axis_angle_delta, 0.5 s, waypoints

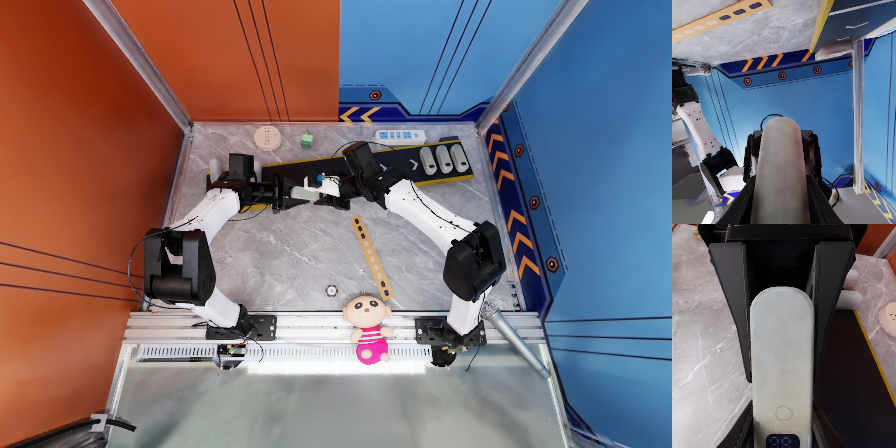R 355 88 167, 7 79 -61, 99 4 16, 34. L 351 124 180, 7 -98 -18, 99 4 16, 34. Camera 5 33 853, 36 0 -93, 2 -100 0

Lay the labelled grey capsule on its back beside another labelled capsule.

right position: 0.0 -0.1 0.3; rotation: 0.79 -0.61 -0.09 0.4; gripper: 1.5
left position: 0.0 0.0 0.1; rotation: -0.13 0.99 -0.04 0.5; gripper: 5.2
